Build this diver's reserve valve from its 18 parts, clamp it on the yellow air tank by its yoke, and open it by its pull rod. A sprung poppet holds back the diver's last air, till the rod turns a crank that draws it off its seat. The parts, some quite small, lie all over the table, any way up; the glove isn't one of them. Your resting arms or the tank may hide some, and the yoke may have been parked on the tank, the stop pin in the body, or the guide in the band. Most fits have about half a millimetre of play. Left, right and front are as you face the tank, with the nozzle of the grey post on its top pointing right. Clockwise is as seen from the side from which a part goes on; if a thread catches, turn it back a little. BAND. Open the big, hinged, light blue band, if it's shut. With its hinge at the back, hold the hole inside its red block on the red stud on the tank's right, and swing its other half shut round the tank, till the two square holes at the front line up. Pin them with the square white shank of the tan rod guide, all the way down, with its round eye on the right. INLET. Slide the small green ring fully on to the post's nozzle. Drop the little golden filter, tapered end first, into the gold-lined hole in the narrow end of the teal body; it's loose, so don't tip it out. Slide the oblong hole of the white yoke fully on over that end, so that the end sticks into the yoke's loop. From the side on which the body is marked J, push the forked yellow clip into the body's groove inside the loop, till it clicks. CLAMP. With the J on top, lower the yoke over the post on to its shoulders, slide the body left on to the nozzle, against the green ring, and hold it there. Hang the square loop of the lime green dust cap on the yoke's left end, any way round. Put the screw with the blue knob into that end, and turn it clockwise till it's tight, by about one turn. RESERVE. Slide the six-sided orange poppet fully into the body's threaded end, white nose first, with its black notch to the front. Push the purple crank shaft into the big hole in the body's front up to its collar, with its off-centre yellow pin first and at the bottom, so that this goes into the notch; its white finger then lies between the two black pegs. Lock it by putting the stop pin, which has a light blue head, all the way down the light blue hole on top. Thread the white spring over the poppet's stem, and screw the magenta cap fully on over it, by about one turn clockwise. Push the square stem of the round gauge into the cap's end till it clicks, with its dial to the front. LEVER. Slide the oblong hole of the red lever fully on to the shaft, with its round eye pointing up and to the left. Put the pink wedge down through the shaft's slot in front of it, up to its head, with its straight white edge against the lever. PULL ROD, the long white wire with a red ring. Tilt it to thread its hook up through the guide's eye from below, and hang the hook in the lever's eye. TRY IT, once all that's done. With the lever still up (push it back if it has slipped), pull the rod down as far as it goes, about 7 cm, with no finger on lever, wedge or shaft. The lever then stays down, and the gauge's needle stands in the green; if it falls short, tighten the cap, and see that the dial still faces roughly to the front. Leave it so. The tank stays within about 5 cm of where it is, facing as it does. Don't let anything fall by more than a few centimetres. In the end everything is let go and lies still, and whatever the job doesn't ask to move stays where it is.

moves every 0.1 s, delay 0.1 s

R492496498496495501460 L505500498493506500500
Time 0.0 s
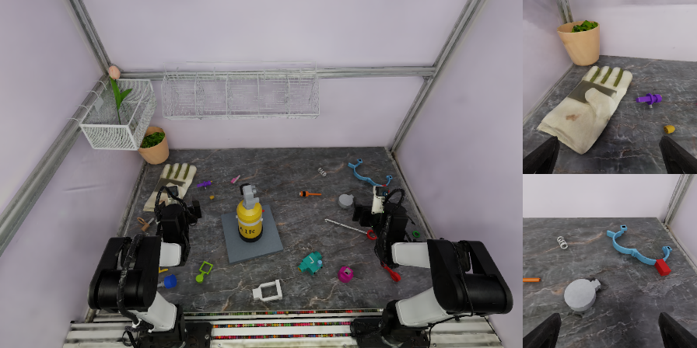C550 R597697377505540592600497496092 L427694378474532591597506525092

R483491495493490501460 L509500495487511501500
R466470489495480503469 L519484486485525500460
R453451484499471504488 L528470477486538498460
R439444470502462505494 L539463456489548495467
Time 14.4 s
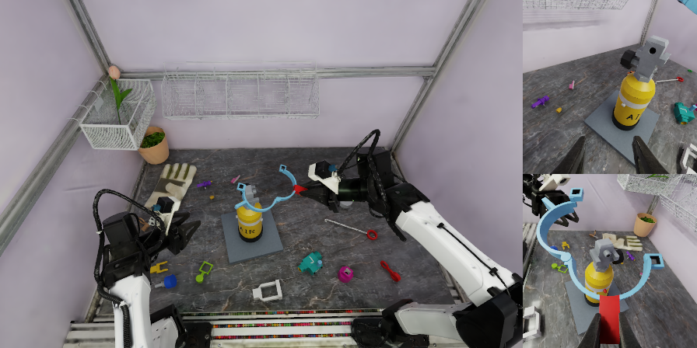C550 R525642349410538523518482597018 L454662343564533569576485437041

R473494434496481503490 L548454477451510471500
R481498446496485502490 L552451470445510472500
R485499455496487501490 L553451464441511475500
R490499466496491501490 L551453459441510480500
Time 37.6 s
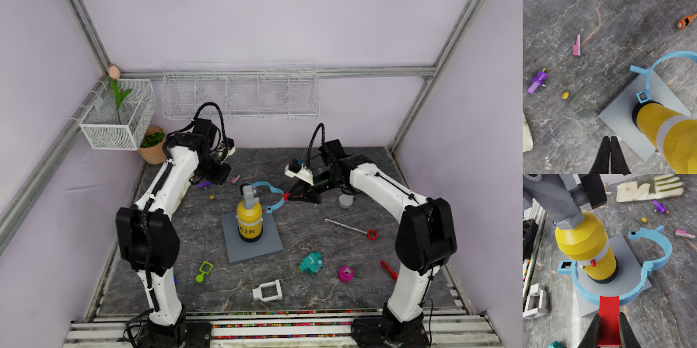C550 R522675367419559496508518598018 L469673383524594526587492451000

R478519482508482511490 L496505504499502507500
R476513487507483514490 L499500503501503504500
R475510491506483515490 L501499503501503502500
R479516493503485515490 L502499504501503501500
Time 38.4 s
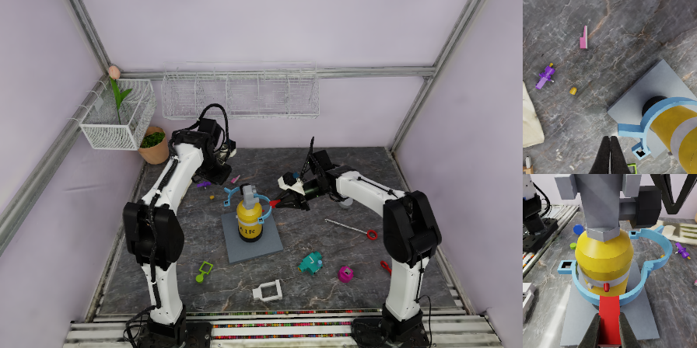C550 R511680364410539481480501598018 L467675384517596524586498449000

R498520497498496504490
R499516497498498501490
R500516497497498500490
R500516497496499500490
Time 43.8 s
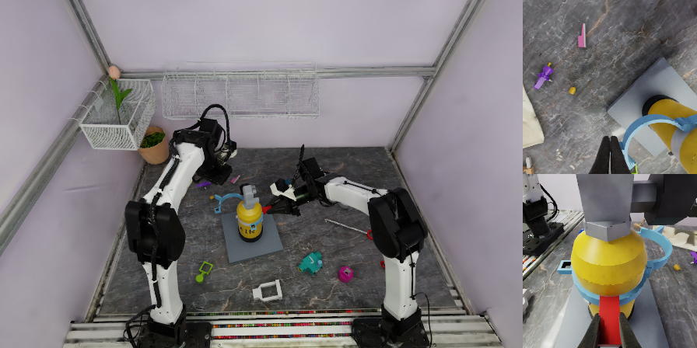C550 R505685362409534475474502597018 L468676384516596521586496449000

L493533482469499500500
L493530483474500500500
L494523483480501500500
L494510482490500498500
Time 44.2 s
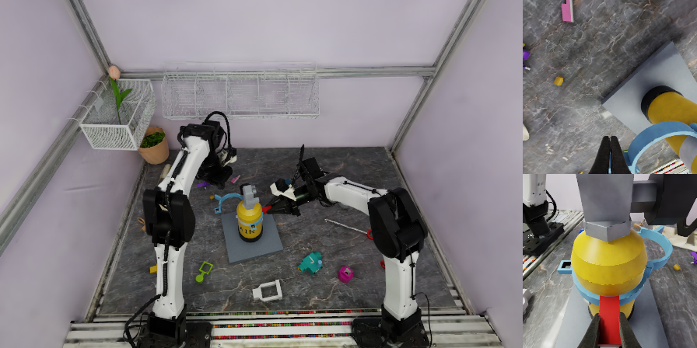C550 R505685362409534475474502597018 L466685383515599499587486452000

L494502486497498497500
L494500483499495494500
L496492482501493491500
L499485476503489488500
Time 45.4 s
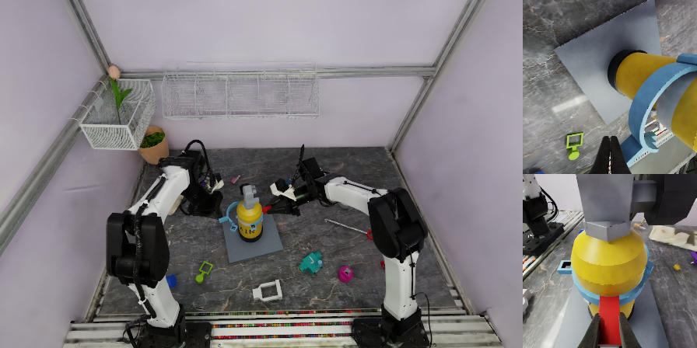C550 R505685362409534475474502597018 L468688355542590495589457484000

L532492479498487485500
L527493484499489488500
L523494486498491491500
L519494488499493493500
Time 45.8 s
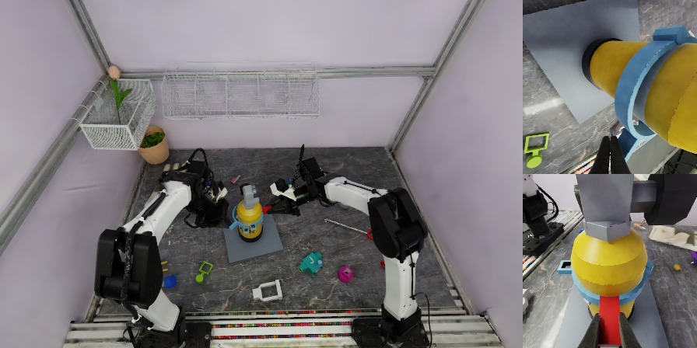C550 R505685362409534475474502597018 L476687348552585498585448496000

L516494490499495494500
L511495492499497495500
L507495494500498496500
L504496495500499497500
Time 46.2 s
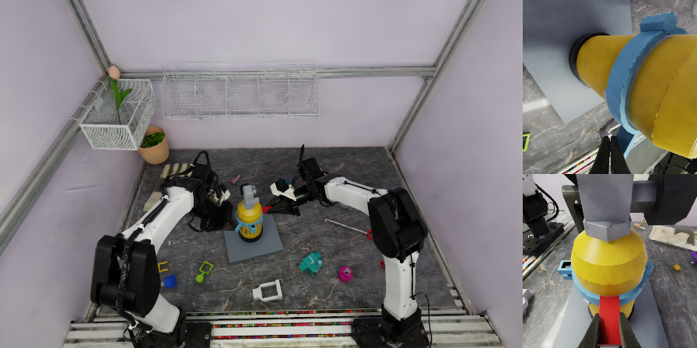C550 R505685362409534475474502597018 L480687347555584500584445501000

L504496495
L504496494
L504496494
L503497495
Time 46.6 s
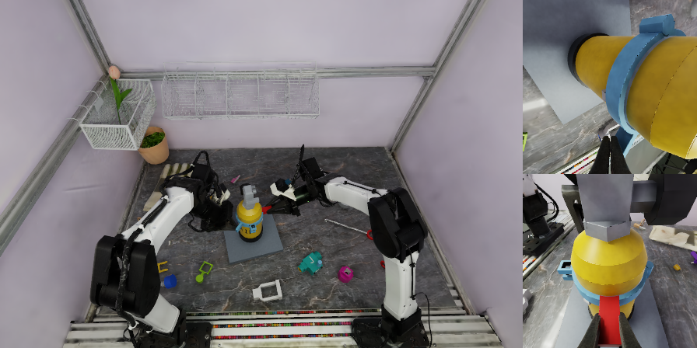C550 R505685362409534475474502597018 L480686346555583500583445502000

L502498497
L501499497
L501499497
L501499497
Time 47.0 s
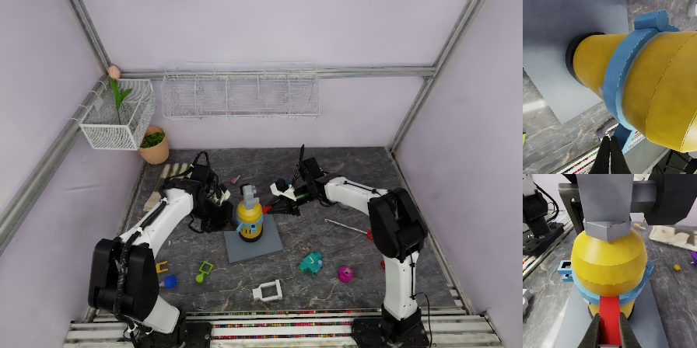C550 R505685362409534475474502597018 L481686346556583501583444501000

L501499498
L501499498
L501499498
L501499498
L501499498
L501499498
L501499498
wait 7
R498500500502500500515 L492499505500501499500
R499500500502500500515 L482497510499503499500
R512491502501500501513 L472502507502503502539
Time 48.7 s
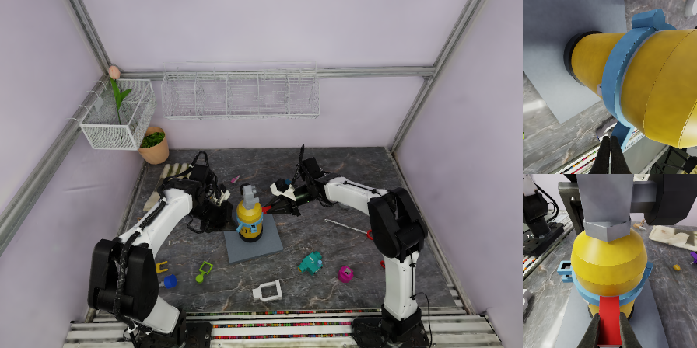C550 R504685362409534475474501597025 L480685345558581500581442501000

R528484505497500500500 L462512507506503508539
R536482509497505498500 L455519505511505512525
R539481512499510496500 L451520505515506513500
R543475505500517494500 L435520507522509518500
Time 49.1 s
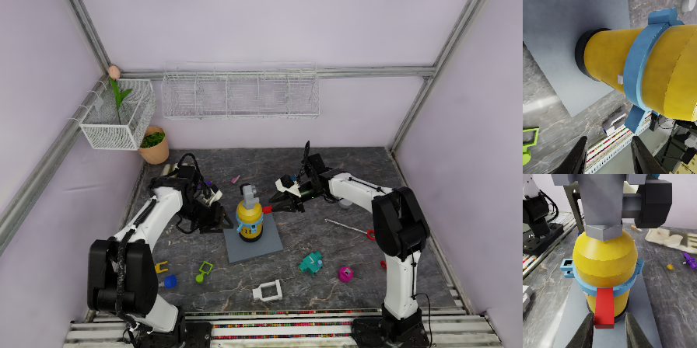C550 R510682365408533477476500597031 L473685345560580500580440497039

R547465499501523492500 L421522507527511522500
R560453495503533493500 L407527511531513528500
R570447495504542494500 L399530514532514532500
R581454489503550500500 L394525526532515537500
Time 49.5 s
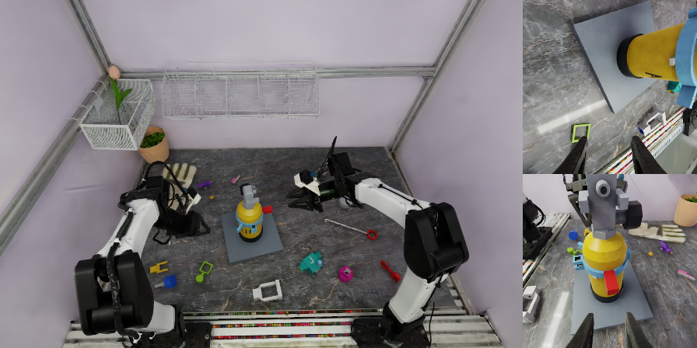C550 R524671362407537498498500600031 L452690344552584516585451481039

R583461484503555505500 L391518537532515540500
R574481479502551509500 L393515540528513541500
R565492480502546511500 L395517538522511541500
R548501488501536510500 L407521529515508537500
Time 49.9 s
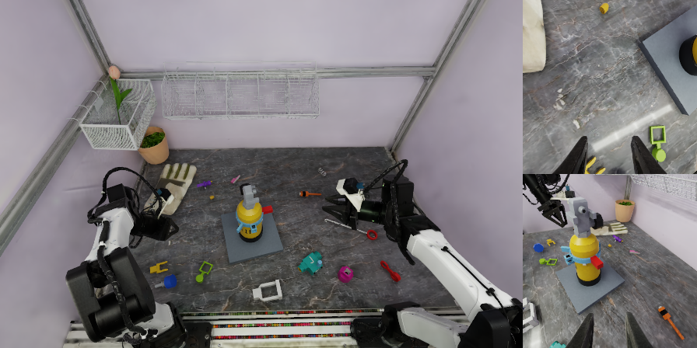C550 R548660351416531544545496589031 L425694351533587538591482462039

R538506495500528509500 L416523522510506534500
R524504503500519506500 L430522517507503528500
R516503507499513503500 L439523514504500524500
R511500508500509501500 L452525512502499519500
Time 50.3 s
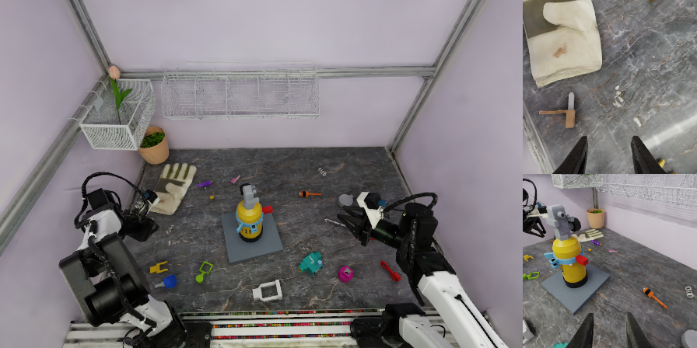C550 R557661346425524562564500577031 L407700357518587547589506455039

R510500507500507499500 L462529510500498515500
R509501507500506499500 L469524506499497512500
R509502506500506499500 L473517503498496511500
R507501505501505499500 L474510502498495511500
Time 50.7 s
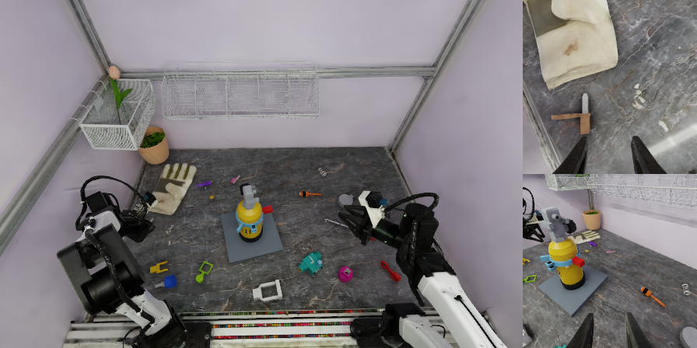C550 R558661347427524565567501575031 L402705360514586549587513452039

R505501503501504499500 L475509501498494510500
R503501502 L476510500497494509500
L476510499497494509500
L479510498497495508500
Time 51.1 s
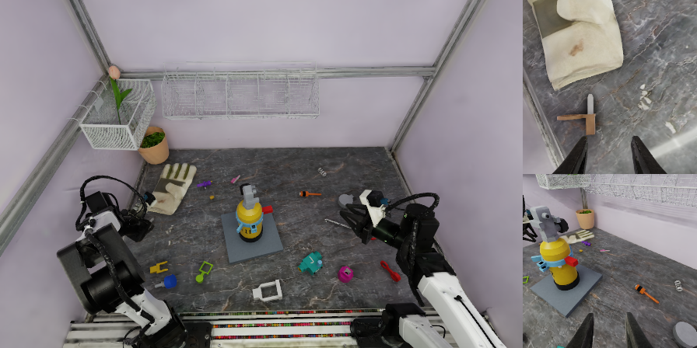C550 R560661349430524568570500572031 L400705360512586550587515453039

L484507498497496507500
L490504498498497505500
L495502498498498503500
L498502498
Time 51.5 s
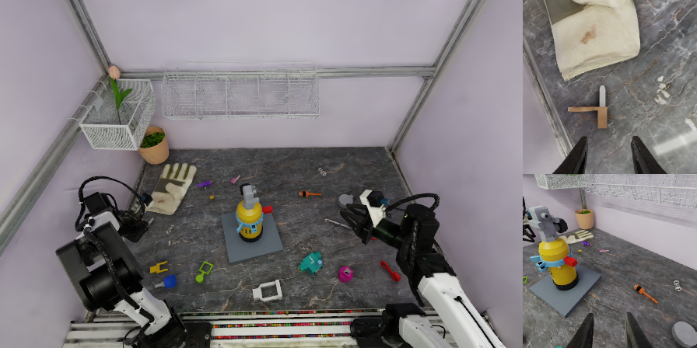C550 R560661349431524568570500571031 L396707360505587549587520456039

hold
hold
L502501500
L502500500
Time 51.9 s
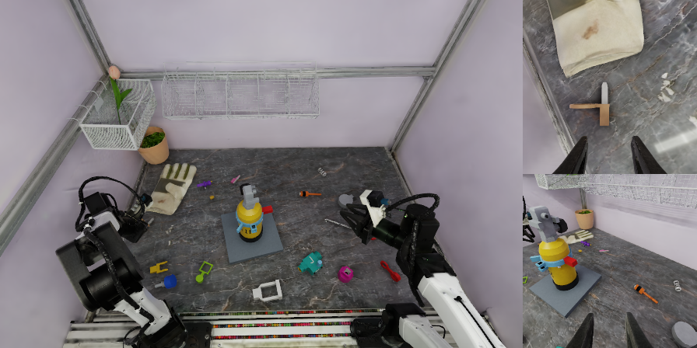C550 R560661349431524568570500571031 L395707360503588548587521456039

L502500500
L502500500
L502500500
L502500500
L502500500
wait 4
L499505504498500500500
L496510508496499502500
L494515510496499503500
L491512512498499504500
L489505511500498505500
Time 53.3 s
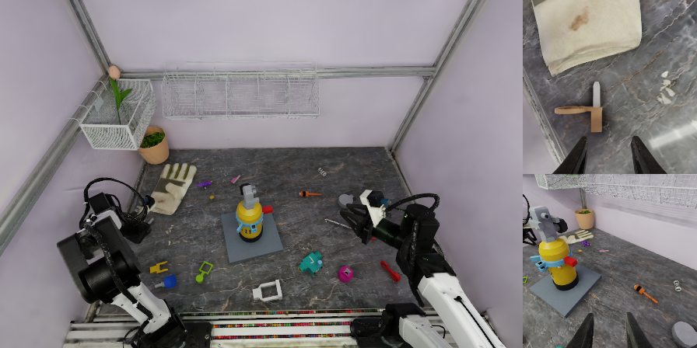C550 R560661349431524568570500571031 L396713360505590543588516455039

L488501512502498505500
L489500513503499505500
L490501513503499505500
L490502512503500505500
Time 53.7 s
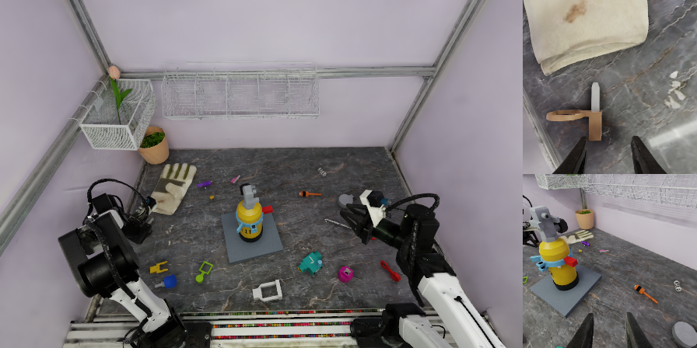C550 R560661349430524568570500572031 L396716361505591542588516456039

L491502512503500505500
L491502511503500504500
L492501509502500504500
L493499508502500504500
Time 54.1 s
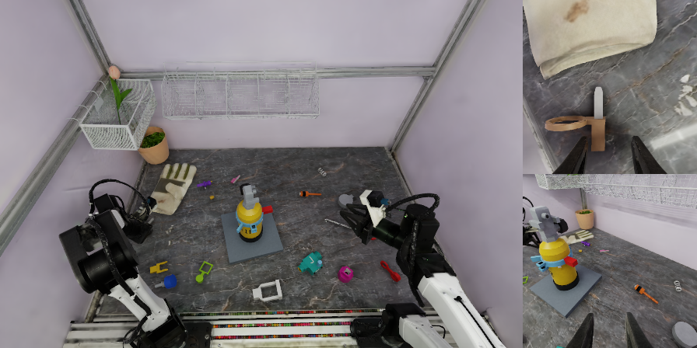C550 R560661349430524568570500572031 L395718362504591542588517456039

L493496507502500504500
L493496507502500504500
L494496506502499504500
L494496506502499504500
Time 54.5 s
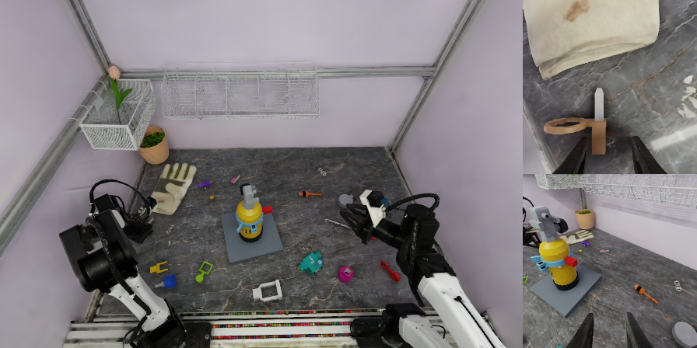C550 R560661349430524568570500572031 L395718363504590543588517456039

L495496506501500503500
L496497504
L497497503
L498499501
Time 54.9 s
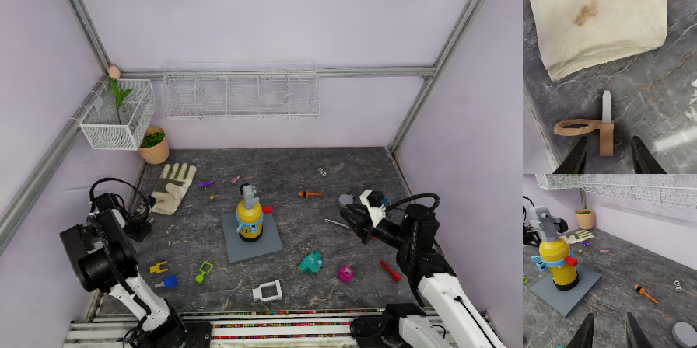C550 R560661349430524568570500572031 L393717364501590544588520457039

hold
hold
L500500500500500500462
L500500500500500500462
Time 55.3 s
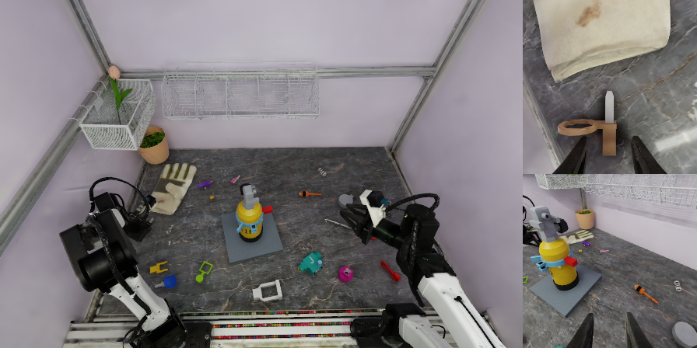C550 R560661349430524568570500572031 L393717364501590544588520457028

L500500500500500500483
L500500500500500500490
L500500500500500500490
L500500500500500500490
L502492497499500499490
L504483496498500498490
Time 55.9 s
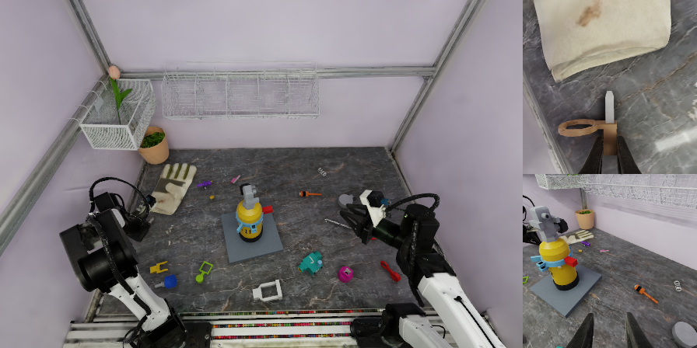C550 R560661349430524568570500572031 L393717364501590544588520457011

L502474498499500499490
L500467501502500501490
L500471501
L501479500
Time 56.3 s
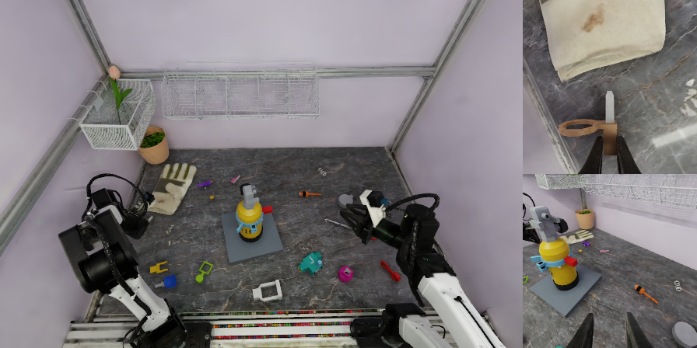C550 R560661349430524568570500572031 L393713364501591542588519456011

L502487499
L502491498
L501490499
L501490500
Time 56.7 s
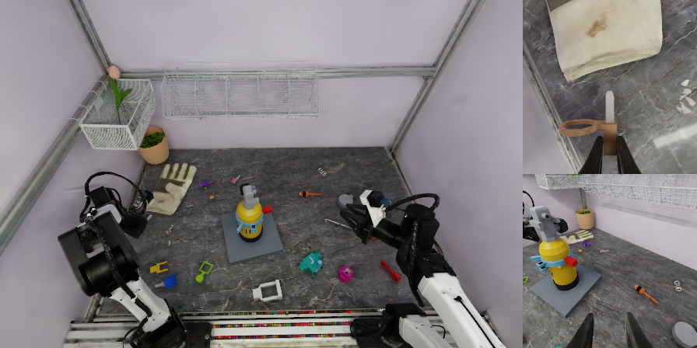C550 R560661349430524568570500572031 L393711364501591542588519456011

L501490500
L500493500
L500497500
hold
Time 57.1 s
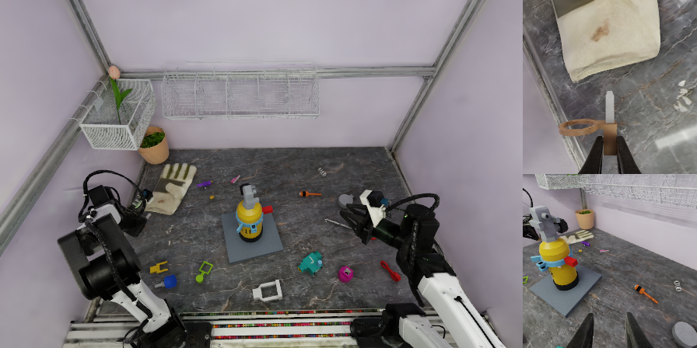C550 R560661349430524568570500572031 L393709364500590544588521457011

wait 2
L507506483490497500490
L514511466481494501490
L520501451472491507490
L522491441467490513490
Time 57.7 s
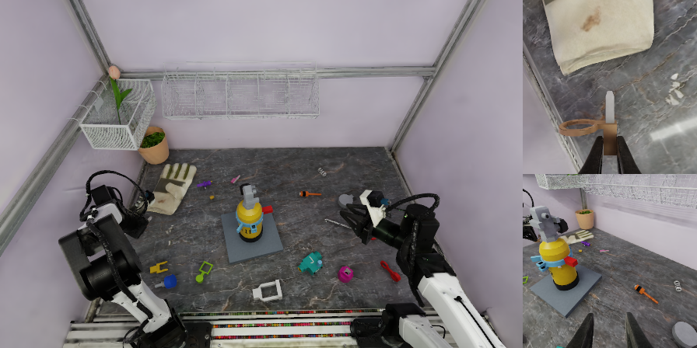C550 R560661349430524568570500572031 L395709360499593536588518457011

L522478436465490520490
L520472432465490525490
L523458454477495531490
L526443477488501535490
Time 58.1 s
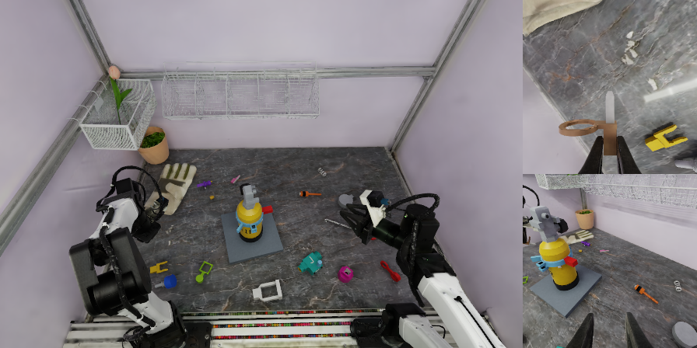C550 R560661349430524568570500572031 L406702347481598509587521455011

L530431496501506535490
L530425505510508534490
L528424500516508532490
L528424496519508530490
